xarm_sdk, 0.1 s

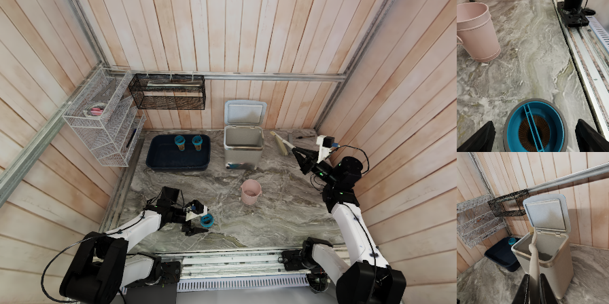R 326 -263 318, 82 57 0, 54 -78 -32, 9. L 167 100 79, -6 -88 -47, -100 6 1, 83. Camera -92 52 865, 61 -8 -79, -9 -100 3
right.set_servo_cartesian([326.1, -262.8, 317.5, -90.5, -71.6, -54.5])
right.set_gripper_position(84)
left.set_servo_cartesian([167.4, 99.8, 78.8, 179.4, -62.1, -93.0])
left.set_gripper_position(781)

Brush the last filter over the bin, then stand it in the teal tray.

right.set_gripper_position(0)
left.set_gripper_position(750)
